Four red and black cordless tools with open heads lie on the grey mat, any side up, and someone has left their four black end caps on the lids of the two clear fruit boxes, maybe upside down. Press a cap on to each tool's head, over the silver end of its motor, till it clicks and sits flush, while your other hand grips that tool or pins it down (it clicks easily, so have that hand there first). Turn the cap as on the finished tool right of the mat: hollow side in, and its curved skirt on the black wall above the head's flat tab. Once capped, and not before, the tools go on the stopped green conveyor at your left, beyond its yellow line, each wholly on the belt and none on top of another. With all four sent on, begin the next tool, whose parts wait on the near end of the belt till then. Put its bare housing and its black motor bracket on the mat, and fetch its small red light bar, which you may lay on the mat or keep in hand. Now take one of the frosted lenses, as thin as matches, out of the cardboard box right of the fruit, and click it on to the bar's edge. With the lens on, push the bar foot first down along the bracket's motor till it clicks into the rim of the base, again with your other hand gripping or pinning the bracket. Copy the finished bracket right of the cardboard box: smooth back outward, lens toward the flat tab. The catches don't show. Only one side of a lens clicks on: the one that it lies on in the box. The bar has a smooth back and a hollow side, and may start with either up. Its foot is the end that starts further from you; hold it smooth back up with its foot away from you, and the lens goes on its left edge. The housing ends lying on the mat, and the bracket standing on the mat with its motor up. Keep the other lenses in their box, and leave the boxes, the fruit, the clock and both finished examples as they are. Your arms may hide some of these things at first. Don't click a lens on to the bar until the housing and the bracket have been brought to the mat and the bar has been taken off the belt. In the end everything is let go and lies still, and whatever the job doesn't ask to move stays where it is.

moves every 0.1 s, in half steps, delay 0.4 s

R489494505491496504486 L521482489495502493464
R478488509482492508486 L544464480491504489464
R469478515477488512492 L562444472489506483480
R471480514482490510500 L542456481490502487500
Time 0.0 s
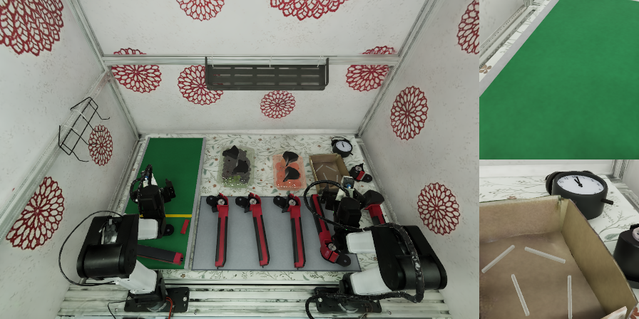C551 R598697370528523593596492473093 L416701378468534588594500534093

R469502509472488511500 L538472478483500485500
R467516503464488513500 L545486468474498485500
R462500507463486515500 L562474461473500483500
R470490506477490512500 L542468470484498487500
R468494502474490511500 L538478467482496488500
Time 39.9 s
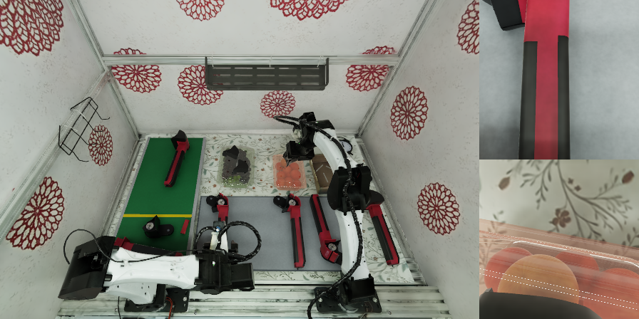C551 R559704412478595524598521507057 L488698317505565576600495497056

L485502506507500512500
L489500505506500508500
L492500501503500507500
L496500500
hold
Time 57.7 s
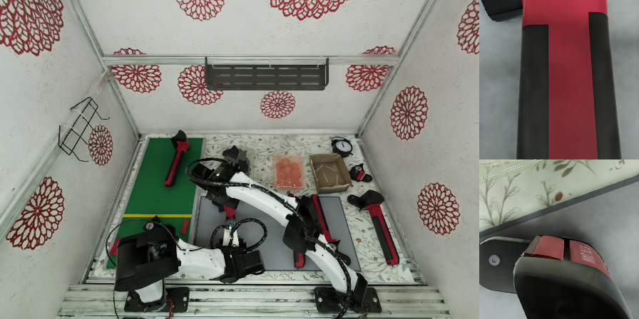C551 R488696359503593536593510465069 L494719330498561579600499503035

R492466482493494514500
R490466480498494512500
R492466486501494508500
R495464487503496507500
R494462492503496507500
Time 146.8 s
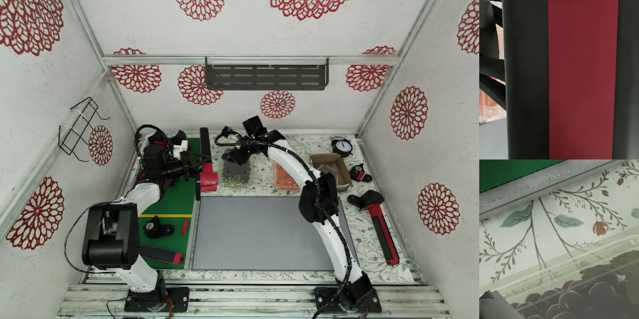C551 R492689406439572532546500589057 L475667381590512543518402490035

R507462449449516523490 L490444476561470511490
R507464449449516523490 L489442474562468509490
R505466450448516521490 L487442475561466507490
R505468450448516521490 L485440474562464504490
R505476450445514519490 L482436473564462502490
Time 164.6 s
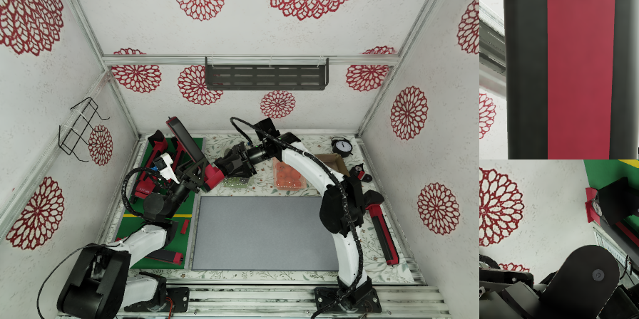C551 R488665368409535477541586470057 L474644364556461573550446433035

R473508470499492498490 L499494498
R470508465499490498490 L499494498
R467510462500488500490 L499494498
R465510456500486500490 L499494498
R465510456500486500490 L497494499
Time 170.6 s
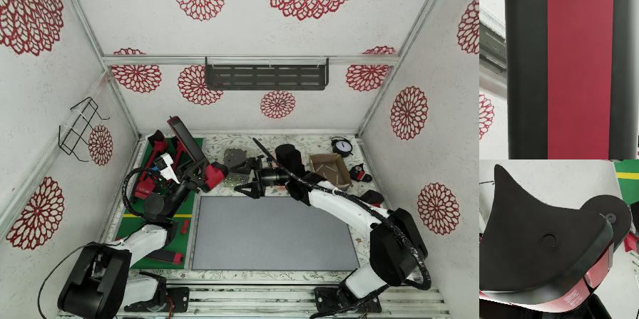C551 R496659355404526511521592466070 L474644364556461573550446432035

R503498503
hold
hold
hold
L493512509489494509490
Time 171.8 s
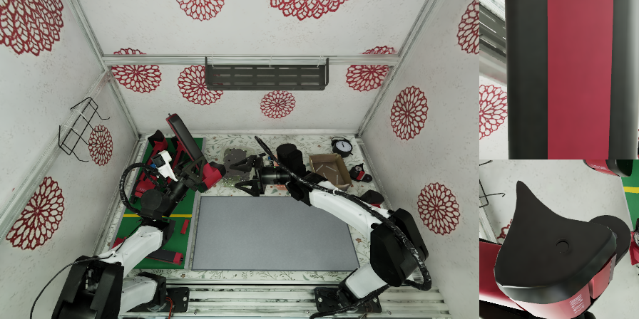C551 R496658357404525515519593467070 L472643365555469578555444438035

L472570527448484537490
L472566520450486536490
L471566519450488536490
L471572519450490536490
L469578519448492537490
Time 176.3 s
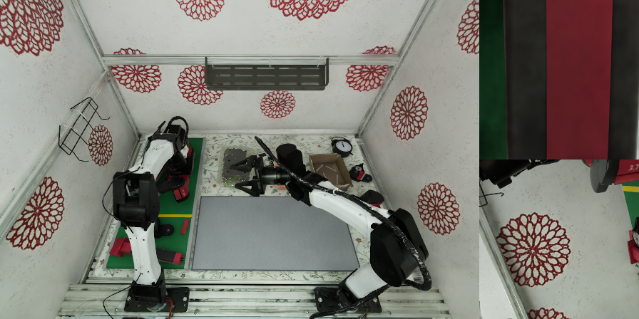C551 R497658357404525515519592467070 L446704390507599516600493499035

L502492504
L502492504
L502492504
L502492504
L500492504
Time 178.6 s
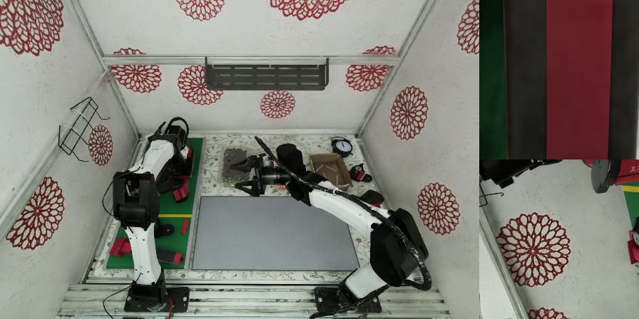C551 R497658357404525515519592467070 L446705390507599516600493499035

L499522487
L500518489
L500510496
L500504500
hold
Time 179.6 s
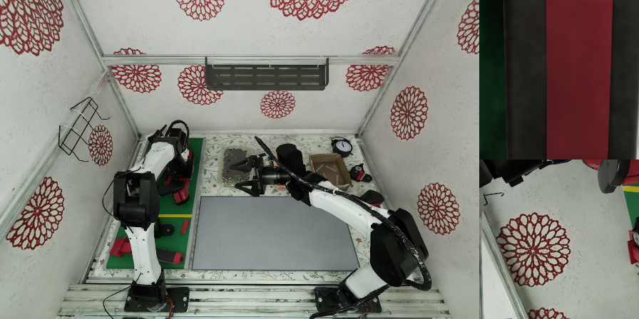C551 R497658357404525515519592467070 L446707388507599514600493499035

L499502498500500500514
L498500501501500502514
L498500501501500502513
hold
L495474493
L495450489
L495406483500500500511
L495368483506502500511
L493342477513506499506
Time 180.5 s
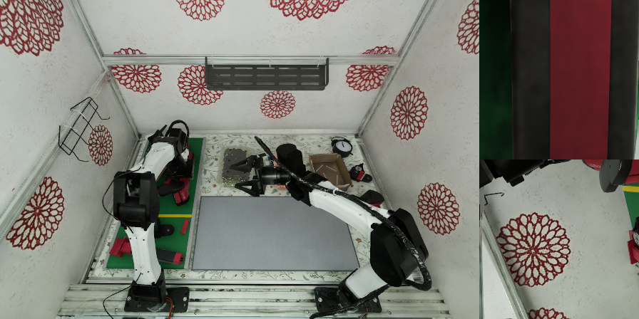C551 R497658357404525515519592467070 L445708389506599515600494499048

L491338467513508501500
L487362449510518504500
L484386435508526508500
L479432418499538513500
L475460413497544519500
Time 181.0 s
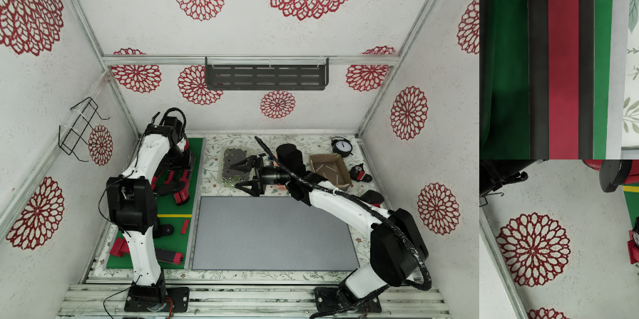C551 R497658357404525515519592467070 L445689389506597522600494497058

L475490413493550520500
L474512411490552522500
L473522418489554520500
L474526422489554520500
L475526424490556517500
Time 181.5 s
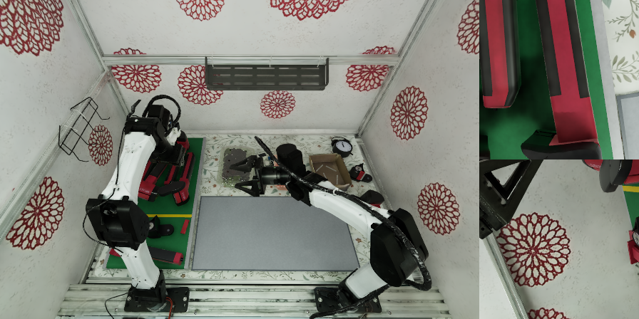C551 R497658357404525515519592467070 L442669378505596529598501479058

L478526425492556516500
L476530427491556515500
L477530429491556515500
L478534431490556513500
L480536430490558513500
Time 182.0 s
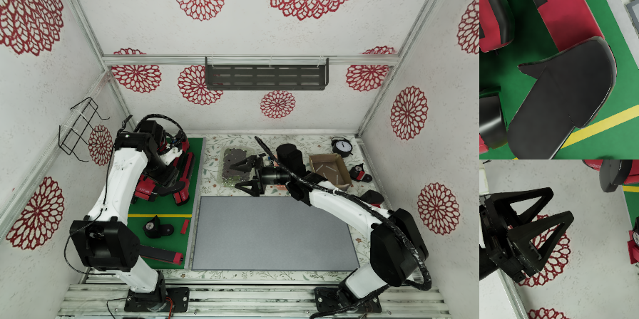C551 R497658357404525515519592467070 L437673361502598522586510450058

L479536429489558511500
L479536429489558509500
L479536429488558507500
L481536428486558508500
L482538425485560506500
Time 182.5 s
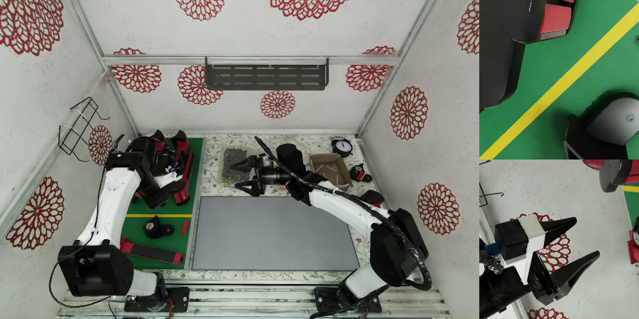C551 R497658357404525515519592467070 L433679346499599516564513424058

L481538423484560504500
L484536424484558502500
L488530434486552502500
L491526443485546500500
L498520458487532499500
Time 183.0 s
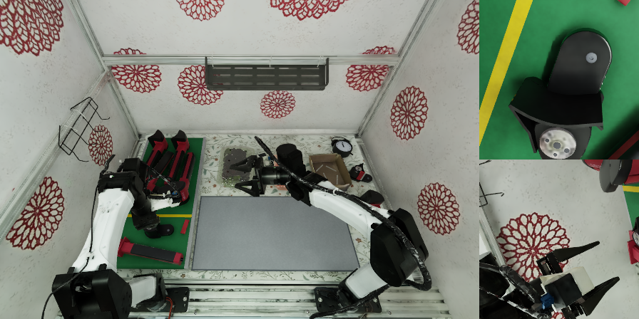C551 R497658357404525515519592467070 L428685332497599511535511407058

L499518461486528497500
L499518461486524497500
L498518460485520495500
L501516461485518495500
L504514464487516495500
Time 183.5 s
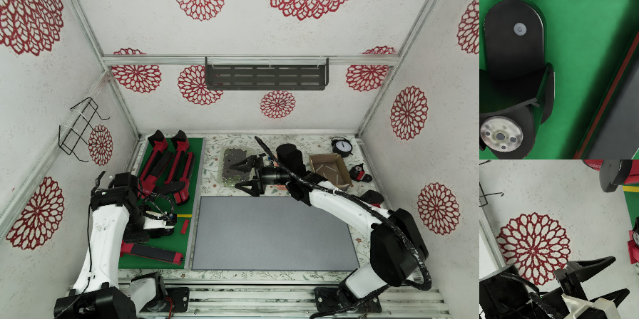C551 R497658357404525515519592467070 L424689323496600508510509401058

L504514464487516495500
L504514464487514495500
L505514465485512495500
L507512469487510495500
L506510474487506495500
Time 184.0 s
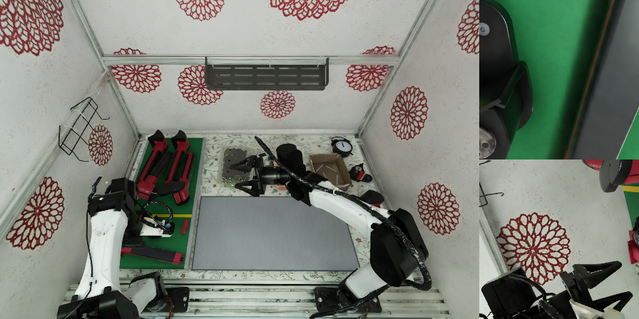C551 R497658357404525515519592467070 L423691320496600507499507400058

L508508477489504494500
L509508479489502494500
L509508479489500494500
L509508479489500494500
L508506482489500494500
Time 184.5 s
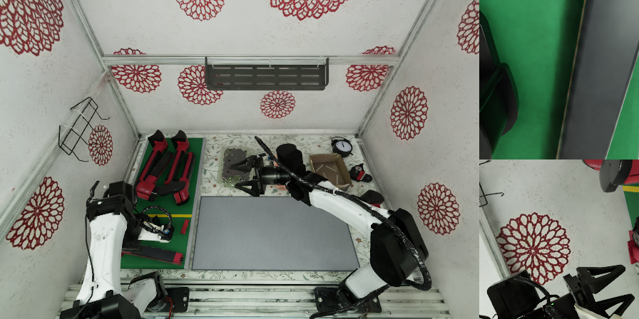C551 R497658357404525515519592467070 L422692318496600506493506400058

L508504488491500495500
L506502493494500496500
L506502498
L504500500
hold
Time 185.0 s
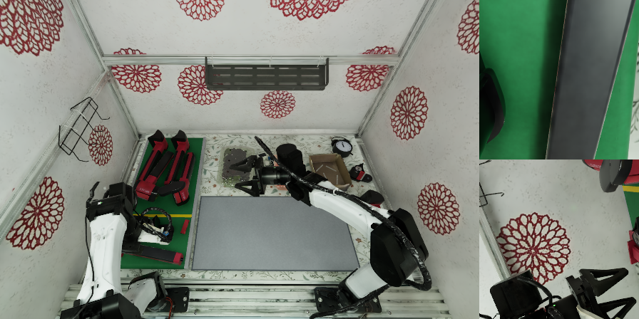C551 R497658357404525515519592467070 L423693315497600502493502400058

hold
hold
hold
L522518495502506499500
L546534490500512500500
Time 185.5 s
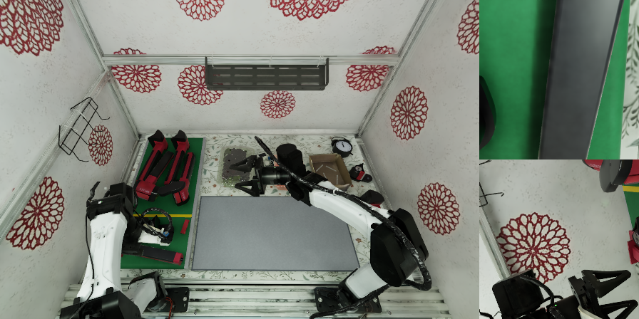C551 R497658357404525515519592467070 L423693315498600500493500400058

L565548484502518499500
L550534495504510500500
L534540503509502501500
L524544510509498501500
L521552509509500501500
L521542513509500501500
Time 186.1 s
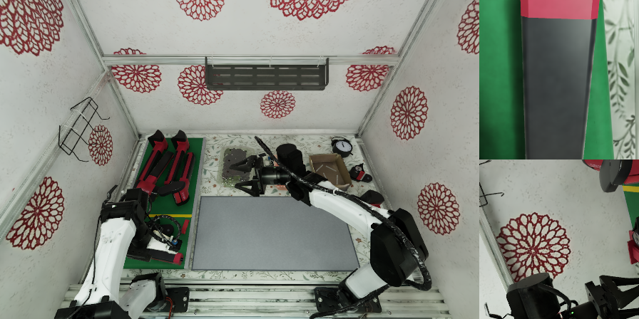C551 R497658357404525515519592467070 L431699311499600497482497402058

L516530517511498500500
L508524520511498500500
L503524518511496500500
L502522516508498499500
L502520516508498499500
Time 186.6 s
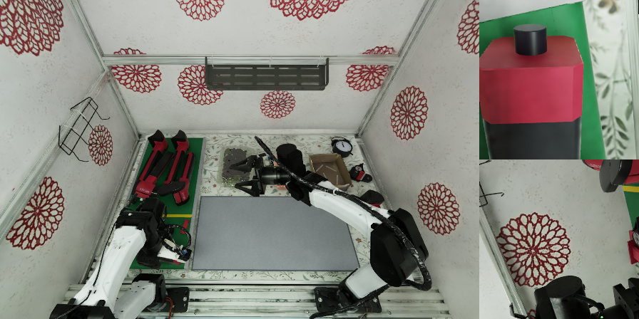C551 R497658357404525515519592467070 L436708309499600496479495402058

L502518516508498499500
L502518514508498499500
L502518514506500500500
L502512514506500500500
L502506514506500500500
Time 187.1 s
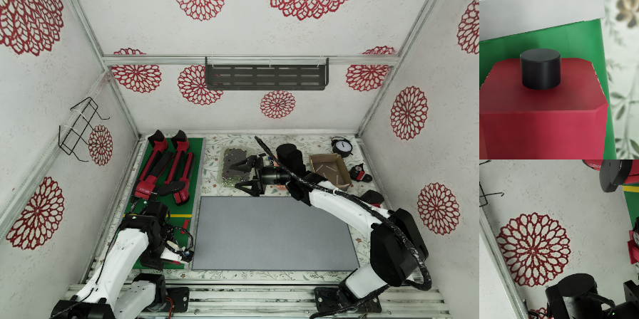C551 R497658357404525515519592467070 L436712309499600497480497402058

L501502513506500500500
L500502511
L499502509
L499502509
L501502508
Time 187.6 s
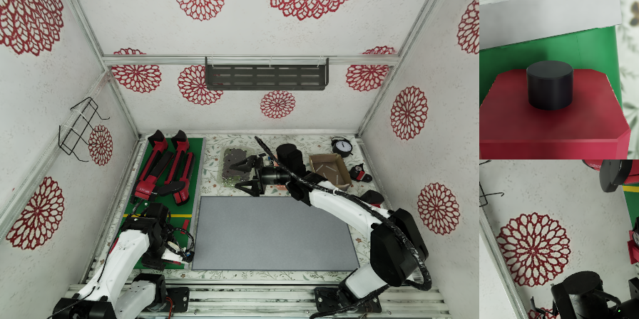C551 R497658357404525515519592467070 L436715310499600499480499402058

L500500506
hold
hold
hold
hold
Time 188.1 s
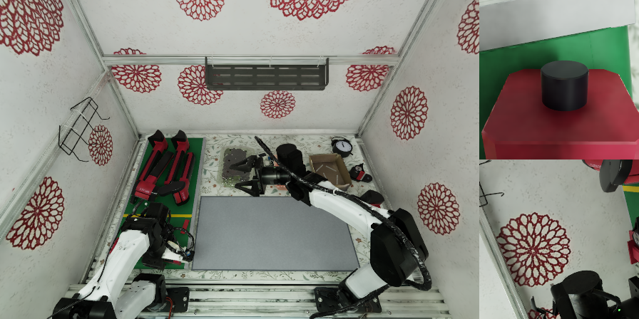C551 R497658357404525515519592467070 L437715311499600500480500402058

L500478500
L500454500
L490418496500492500500
L482390492500486500500
L463390474498472501500
L450402453494464500500
L462440451489474500500
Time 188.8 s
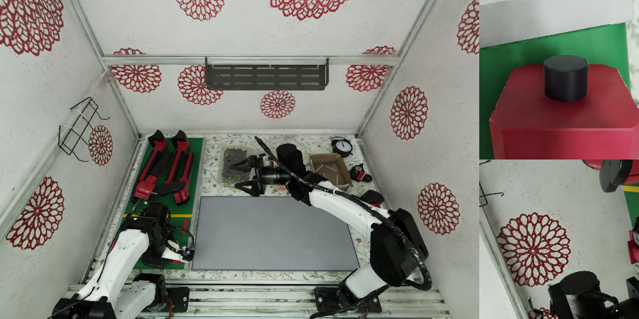C551 R497658357404525515519592467070 L437712311499600500480500402058

L484468461489490500500
L501486476491504499500
L501488487
L500488494
L498488496
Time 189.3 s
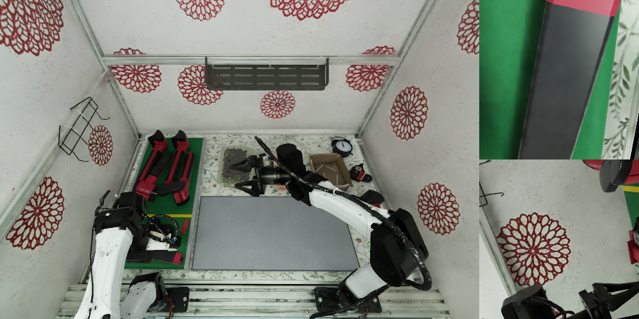C551 R497658357404525515519592467070 L429695309499600503501504400058

L499490498
L498492501
L498496501
hold
hold
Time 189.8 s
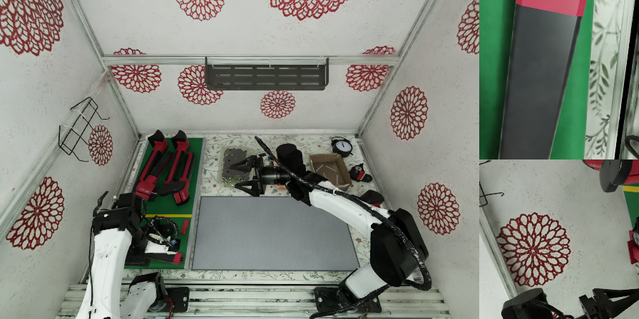C551 R497658357404525515519592467070 L429694307499600501499501400058

hold
L520522502
L541544505
L550560505
L535568505502488499500
L520562511504484498500
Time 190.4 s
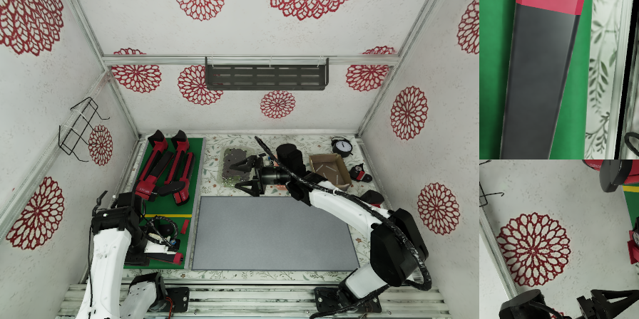C551 R497658357404525515519592467070 L429693307499600501498501400058

L512556512506486498500
L510550513506490500500
L509540511506492498500
L506536510506494498500
L504530509504494498500
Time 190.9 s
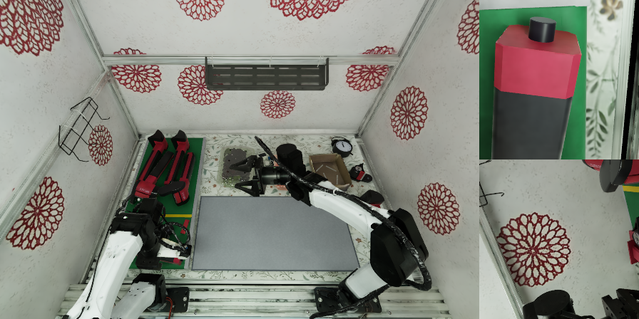C551 R497658357404525515519592467070 L436703307499600498496498400058

L504532505
L503536503
L503540501
L503546501
L503538497
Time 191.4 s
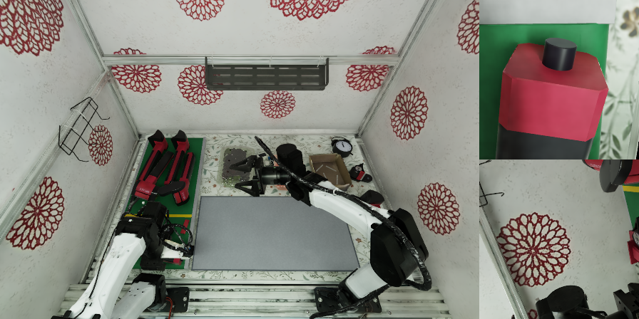C551 R497658357404525515519592467070 L437708308499600500498500400058

L503522497
L503516497
L503514497
L503514497
L502514495
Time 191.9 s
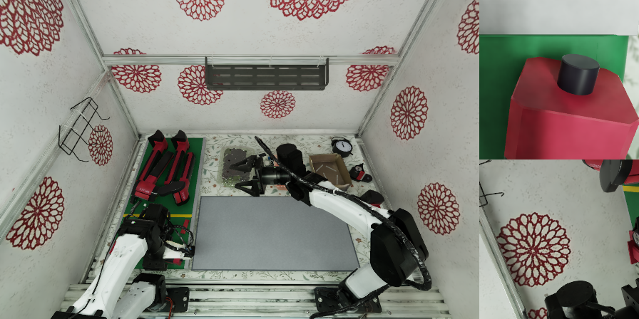C551 R497658357404525515519592467070 L437712309500600501498501400058

L503512497
L500508496
L500504496
L500502496
L500500496
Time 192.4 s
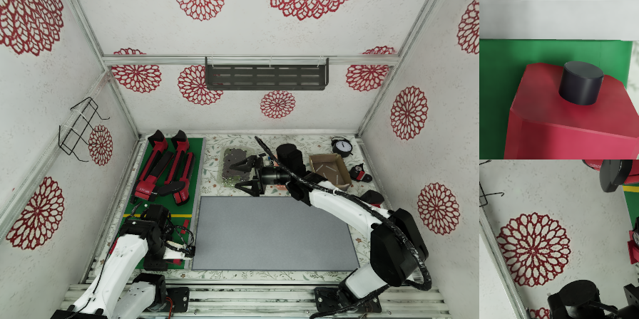C551 R497658357404525515519592467070 L437713309500600501499501400058

L500500496
L500500496
L500500496
L500500496
L500500496
L500500496
hold
L500500496
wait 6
L500500496500500500460
L500500496500500500460
L498500494498500501460
L497500503501500502467
L498500505501500502467
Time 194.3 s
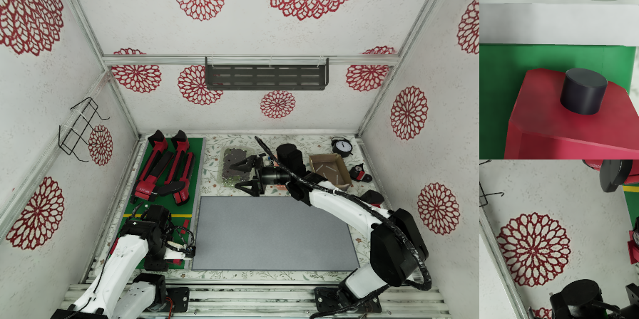C551 R497658357404525515519592467070 L437714309500600502500502400050

L498500505501500502467
L498500505
L498500505
L498500505
L498500505
L498500505
L498500505
L498500505
L498500505
L499476503
L498452501
L526428505
L555410523509502501490
L578428532511500500490
L586454529508492499490
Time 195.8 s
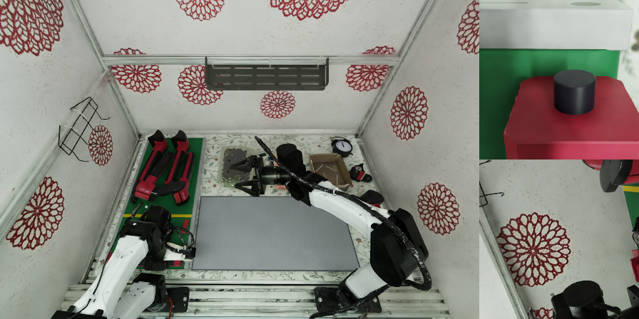C551 R497658357404525515519592467070 L438713307501600499500499400033

L587476527506486500490
L563480528510484498490
L572482537517484493490
L583482544520486492490
L602484547518492492490
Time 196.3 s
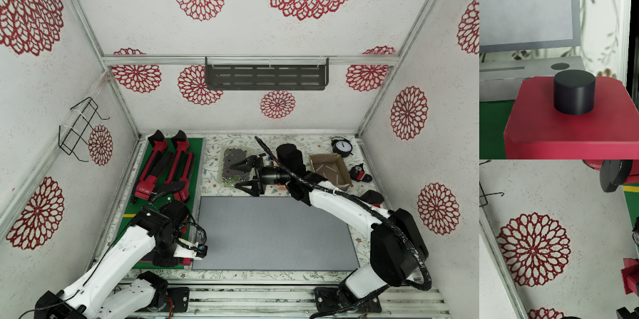C551 R497658357404525515519592467070 L449703306499600494492494400033

L582484546518492490490
L586486546519490488490
L591488542519492488490
L608490542517496489490
L618494544516496487490
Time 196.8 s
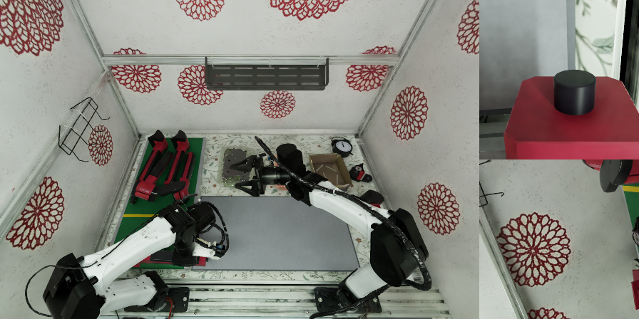C551 R497658357404525515519592467070 L461704306495600492496492400033

L621494545518496486490
L620496543516496487490
L617504542515496485490
L612510540515496485490
L604514537515496485490
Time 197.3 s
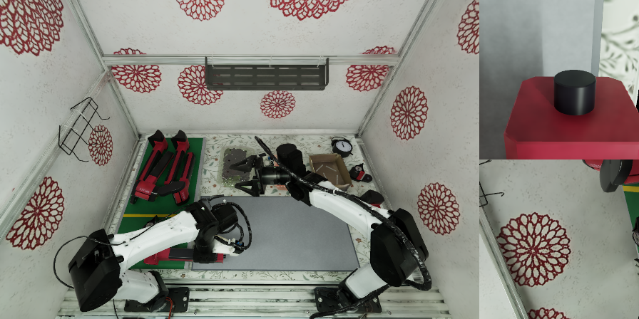C551 R497658357404525515519592467070 L476706309494600493498493400033

L585506532514498486490
L567510531514498486490
L551514529514498486490
L543518525514500488490
L538520523512502488490
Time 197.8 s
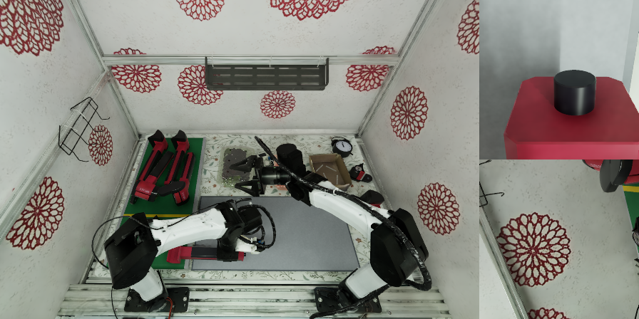C551 R497658357404525515519592467070 L492711312494600494499494400033

L532518519511502491490
L527516519510502492490
L526520520510502492490
L525524518509502490490
L524528516507502491490
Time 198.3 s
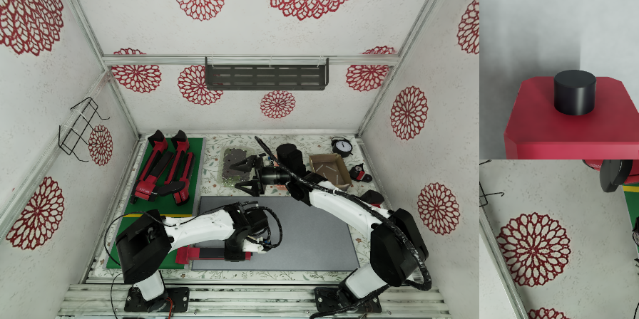C551 R497658357404525515519592467070 L497715313497600496500496400033

L524528516506502489490
L524522516507502491490
L524516516506504489490
L524512516507504491490
L524512516505504491490
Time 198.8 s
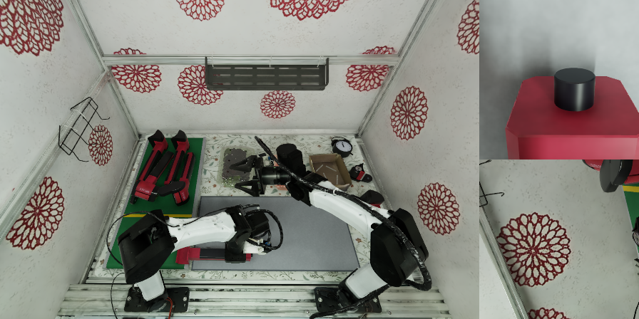C551 R497658357404525515519592467070 L497717313496600498500498400033

L524510516505504491490
L524510516506504489490
L524506516506504489490
L524506516506504489490
L524506516506504489490
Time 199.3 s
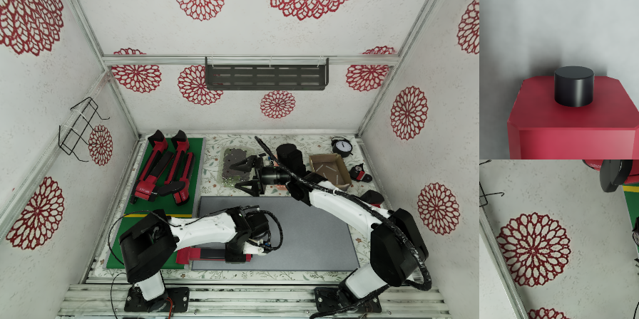C551 R497658357404525515519592467070 L497719313496600498500498400033

L529468512503502492490
L534428510503500497490
L566422512504502490490
L588426513506502484490
L582454505505502485490
L578484500503502486490
L577496503503500486490
L579498508505502481490
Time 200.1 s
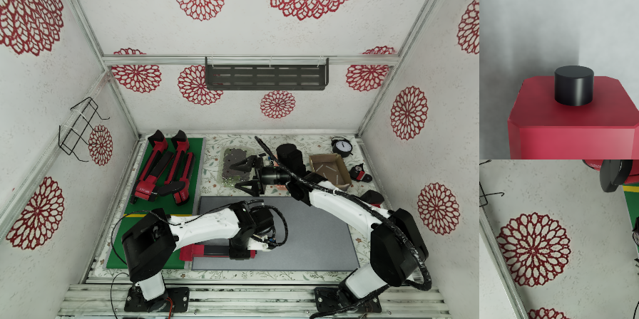C551 R497658357404525515519592467070 L502712315498600498500498400033

L574490512507500480490
L560494514509500479490
L549498514508500482490
L545504514508500484490
L537510511505502487490
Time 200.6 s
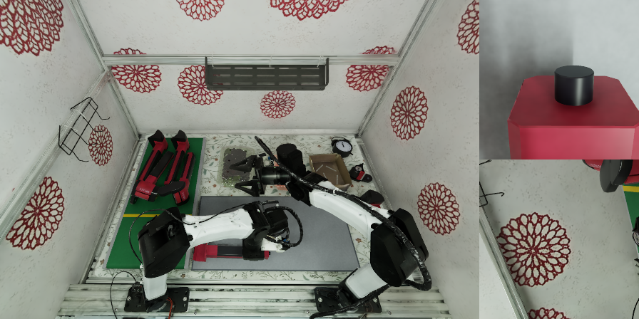C551 R497658357404525515519592467070 L513713313501600497499497400033

L529510507506502489490
L525508507505502491490
L525506507505502491490
L525508507507502491490
L525508507507502491490
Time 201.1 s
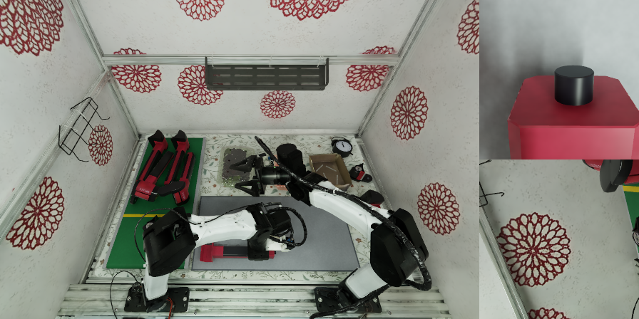C551 R497658357404525515519592467070 L517716314506600498499498400033

L522504506505500491490
L525498509505500491490
L524492510507500491490
L523490508507500491490
L521490509505502491490
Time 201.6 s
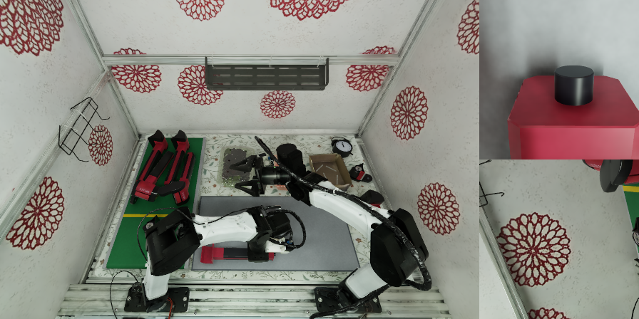C551 R497658357404525515519592467070 L517719314506600498499498400033

L521490509505502491490
L518490508506502493490
L516490506506502493490
L513490505504502494490
L509490507
